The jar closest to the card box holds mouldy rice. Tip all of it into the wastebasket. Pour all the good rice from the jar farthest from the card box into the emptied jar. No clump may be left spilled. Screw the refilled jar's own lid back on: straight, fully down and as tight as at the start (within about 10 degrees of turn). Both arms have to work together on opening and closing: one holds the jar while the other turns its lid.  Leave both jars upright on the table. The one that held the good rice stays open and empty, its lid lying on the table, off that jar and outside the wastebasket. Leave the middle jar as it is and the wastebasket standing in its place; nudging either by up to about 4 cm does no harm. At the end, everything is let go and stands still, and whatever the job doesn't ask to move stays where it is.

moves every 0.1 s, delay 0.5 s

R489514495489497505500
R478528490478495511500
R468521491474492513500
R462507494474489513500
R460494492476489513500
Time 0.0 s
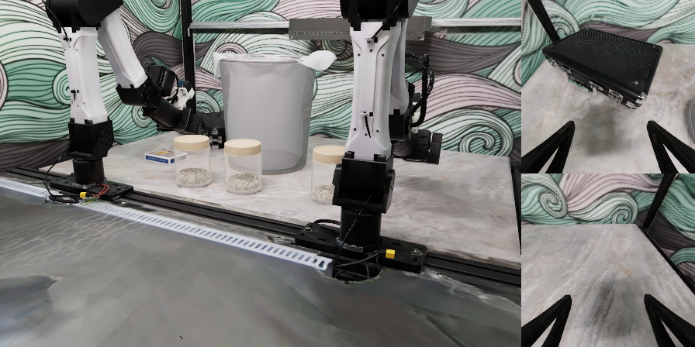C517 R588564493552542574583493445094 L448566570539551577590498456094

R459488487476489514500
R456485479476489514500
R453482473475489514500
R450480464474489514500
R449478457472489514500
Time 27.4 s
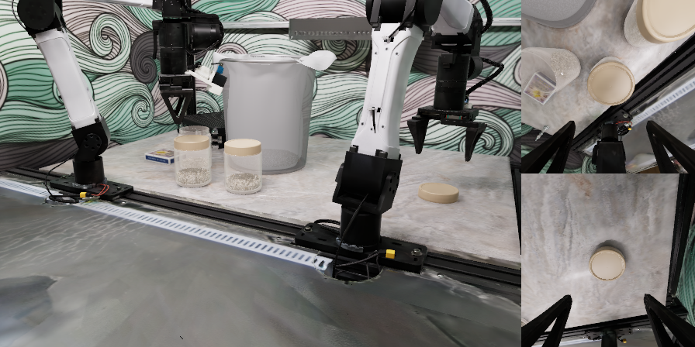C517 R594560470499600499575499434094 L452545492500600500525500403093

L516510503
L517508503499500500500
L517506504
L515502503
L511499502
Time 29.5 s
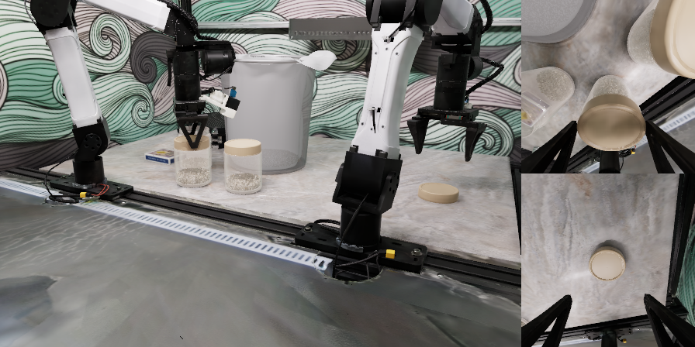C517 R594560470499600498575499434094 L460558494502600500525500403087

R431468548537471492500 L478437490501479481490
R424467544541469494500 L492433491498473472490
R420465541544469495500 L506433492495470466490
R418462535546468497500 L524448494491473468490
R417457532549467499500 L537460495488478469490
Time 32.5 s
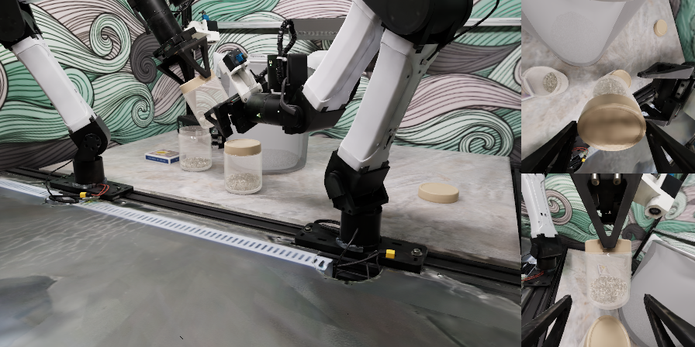C517 R480533479432503573567462564094 L465523489549587501557469424087

R500503500
R500504500
R500503500
R500503500
hold
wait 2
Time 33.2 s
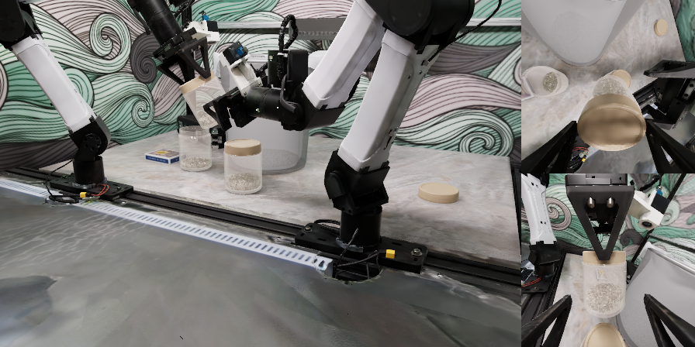C517 R480530479432500574568461563094 L465524489549587501557469424087

hold
hold
R496501504 L502500501
R493501509499500500500 L503500502
R490503512 L503500502
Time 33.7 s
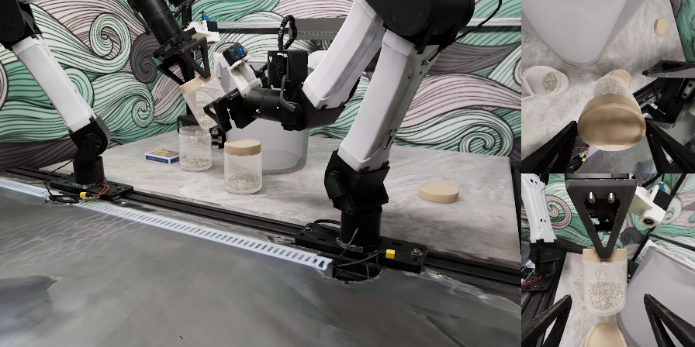C517 R480531479432501574568462563094 L465524489549587501557469424087

R490504513498500499500 L503500502
R493503508 L503500502
R496500504 L503499503
R499501501 L503499502
R499503501 L502498501
R499503501 L502497501
R499503501 L502497501
L502497501
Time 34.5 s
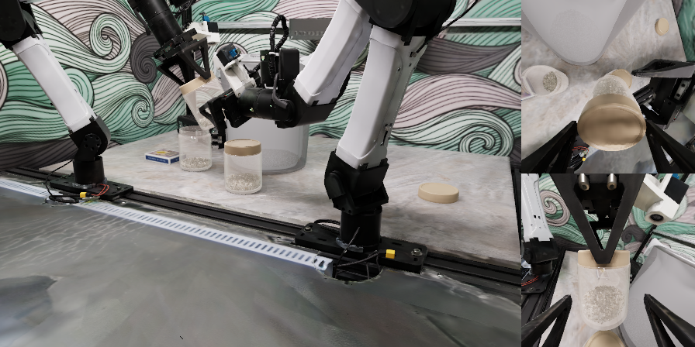C517 R477532483432504573567462564094 L465524489548588501557469424087

L502497501
L502497501
L502497501
L501497501
L501497501
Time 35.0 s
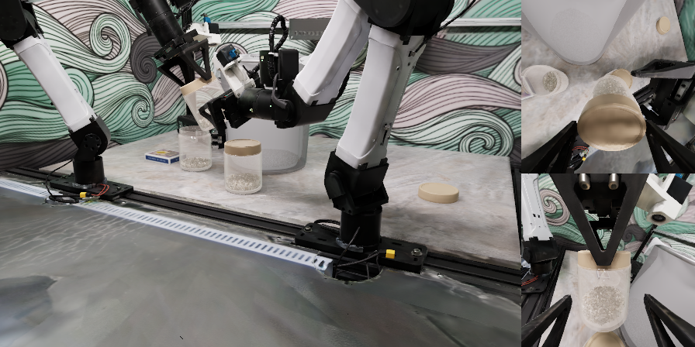C517 R477532483432505573567462564094 L465525489548588501558469424087

L501498501
hold
hold
hold
hold
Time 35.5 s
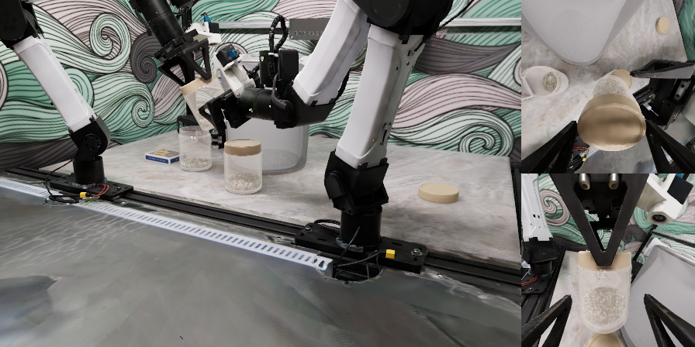C517 R477532483432504573567462564094 L466524489548588501557469424087

R496502505
R493504510499500500500
R489506515498500500500
R488506516498500500500
R489506515498500500500
R490507514498500500500
R494504509
